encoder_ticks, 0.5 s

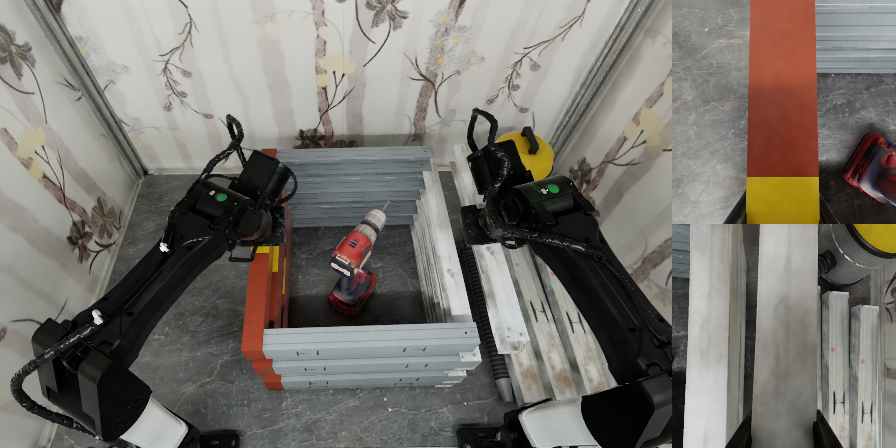R joints 15 84 88 -68 17 8, 336 -259 259, 47 -16 -87, 2 -98 19, 34. L joints -29 93 91 -62 -13 -27, 358 153 234, 49 1 -87, 1 -100 0, 32. Camera -81 20 876, 57 -1 -82, -2 -100 -1
2222,3002,3050,1271,2237,2139,34,1717,3106,3084,1341,1901,1738,32

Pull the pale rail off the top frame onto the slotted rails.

2219,2995,3069,1261,2243,2140,0,1713,3109,3086,1341,1902,1740,0
